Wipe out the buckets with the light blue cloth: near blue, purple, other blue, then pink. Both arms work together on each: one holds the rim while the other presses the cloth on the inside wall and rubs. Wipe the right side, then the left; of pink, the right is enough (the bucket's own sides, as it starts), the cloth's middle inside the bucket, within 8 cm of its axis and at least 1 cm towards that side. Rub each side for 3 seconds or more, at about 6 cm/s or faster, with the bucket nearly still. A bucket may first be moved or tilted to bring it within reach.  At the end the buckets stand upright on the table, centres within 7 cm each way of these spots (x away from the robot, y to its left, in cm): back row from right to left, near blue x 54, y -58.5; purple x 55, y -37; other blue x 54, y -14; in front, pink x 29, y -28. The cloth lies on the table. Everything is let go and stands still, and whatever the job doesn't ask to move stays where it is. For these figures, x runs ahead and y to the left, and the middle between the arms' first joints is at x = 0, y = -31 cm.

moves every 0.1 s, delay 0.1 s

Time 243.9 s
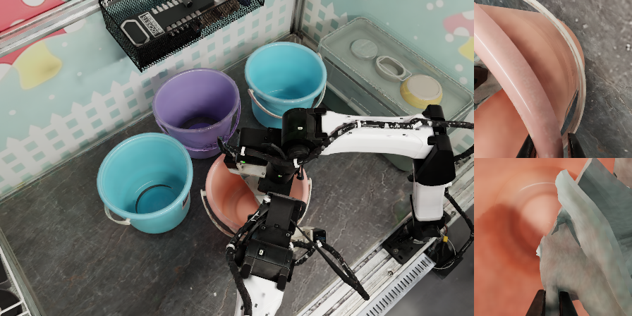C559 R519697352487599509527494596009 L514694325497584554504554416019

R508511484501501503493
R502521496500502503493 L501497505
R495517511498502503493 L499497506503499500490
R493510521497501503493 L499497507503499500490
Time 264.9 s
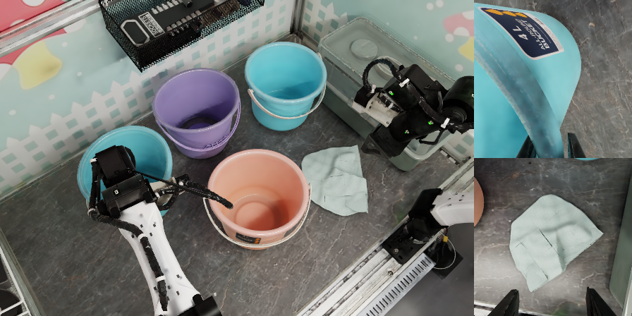C559 R577682375468591527566500575051 L447695341484591538541541419019

L491503503499500504514
L492502503499500504505
L492502502499500504500
L492499502500500504495
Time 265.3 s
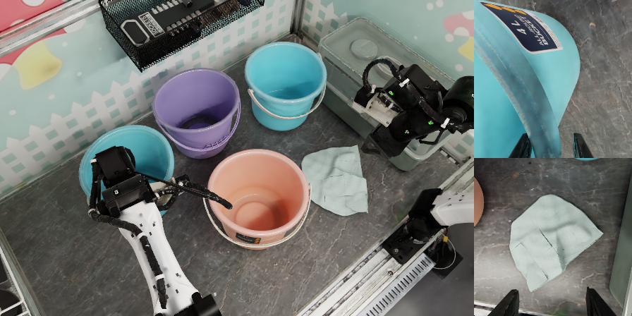C559 R577682375468591527566500575051 L447696341484591538541541419027

L492498501499500504500
L493498500499500504500
L493498500499500504500
L494497500500499503519
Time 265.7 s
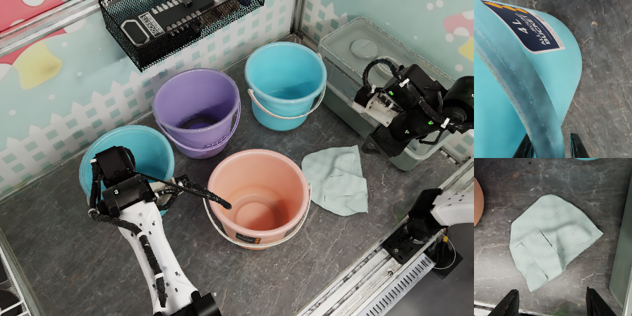C559 R577682375468591527566500575051 L446697342483591538541542419023

L495497500500499503519
L496496501500499502511
L498496502
L499496503
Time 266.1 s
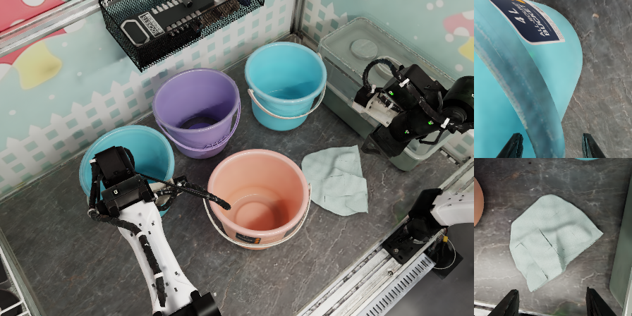C559 R577682375468591527566500575051 L445697341481591537540541418041

L501497501
L502499501
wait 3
L501496499
L502493497
L504482494500500499507
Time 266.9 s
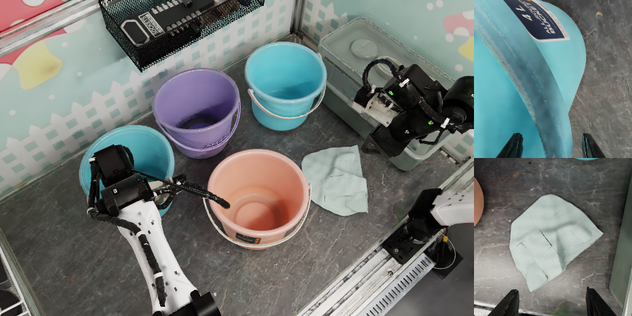C559 R577682375468591527566500575051 L444696342480591537540542419041

L506473490500500499507
L508460485501500499510
L512452479500500499506
L519452465500501499505
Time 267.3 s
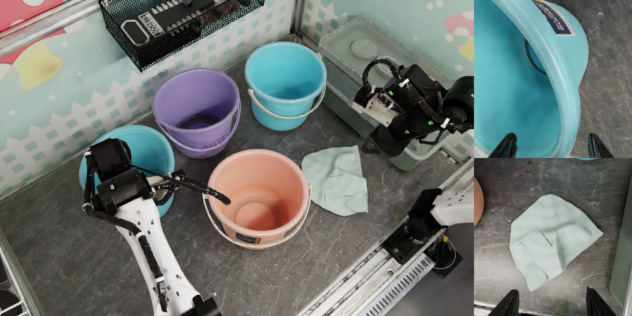C559 R577682375469591527566500575051 L445688341480590538540543419052

L525454452
L526466448
L522478455
L518493465497501497500
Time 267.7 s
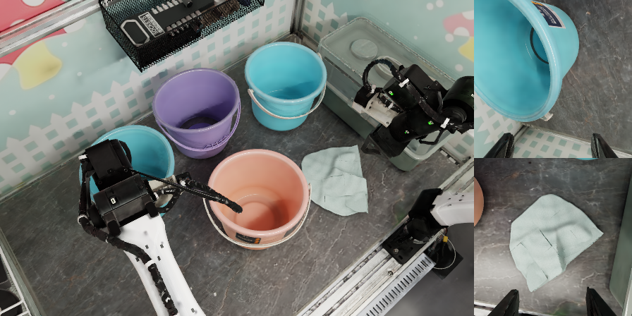C559 R577682375469591527566500575051 L450673330478589540539546420055

L515501474496501497500
L512502479497501497500
L511499482
L509497485
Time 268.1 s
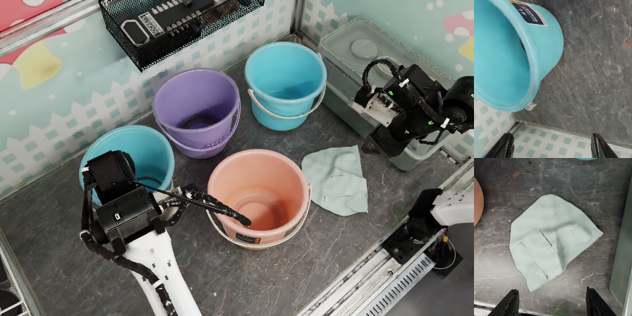C559 R577682375469591527566500575051 L453672324479590538540543419055

L508497487
L508498487
L508498486
L509498485
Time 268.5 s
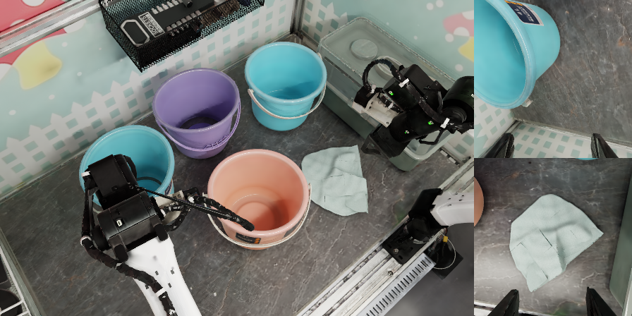C559 R577682375469591527566500575051 L454671321479590538540543419055

L508497486
L508499489
L506500492
L505501493
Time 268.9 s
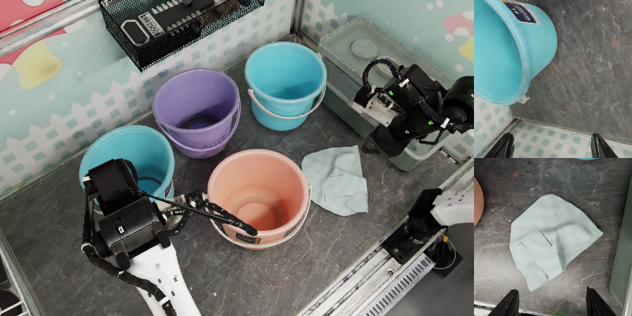C559 R577682375469591527566500575051 L455670319479590538540543419055

L505501494
L505501494
L505500495
L504499497
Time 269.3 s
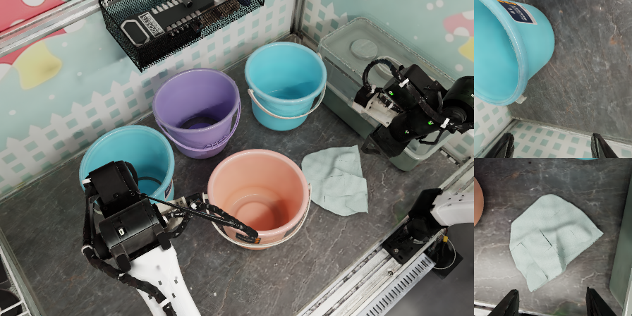C559 R577682375469591527566500575051 L456670318479591537540542419055

L502500499
hold
hold
hold
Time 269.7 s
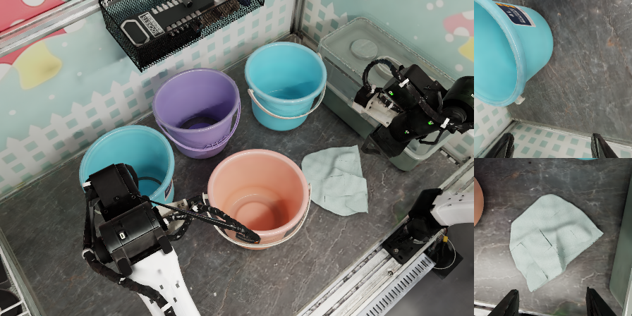C559 R577682375469591527566500575051 L456670317481591538540542419055

hold
hold
hold
hold
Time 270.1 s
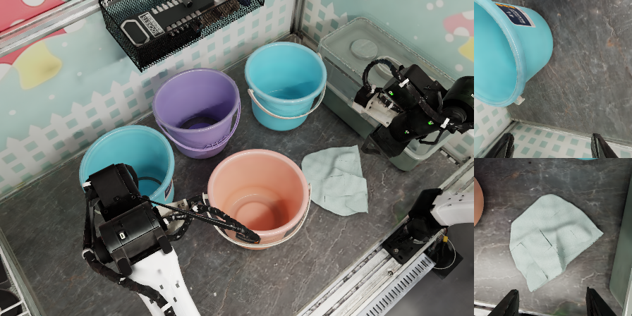C559 R577682375469591527566500575051 L456670317481591538540542419055

hold
hold
hold
hold
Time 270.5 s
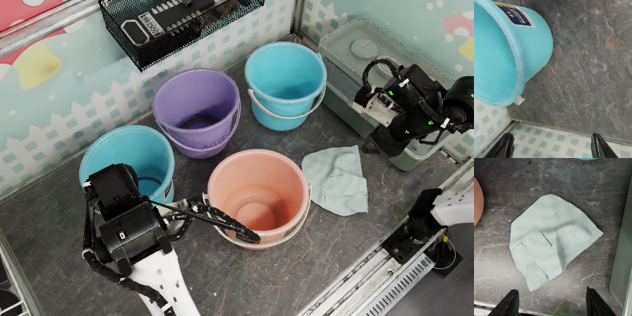C559 R577682375469591527566500575051 L456670317481591538540542419055

hold
hold
hold
hold
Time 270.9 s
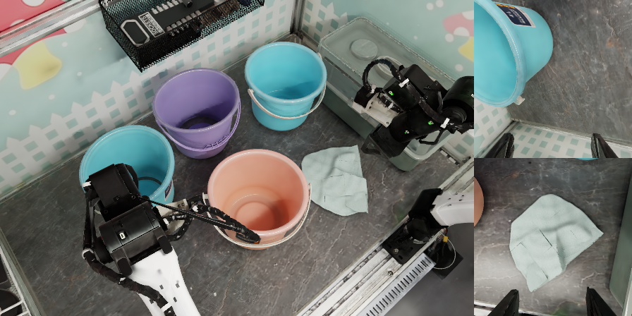C559 R577682375469591527566500575051 L456670317481591538540542419055

done
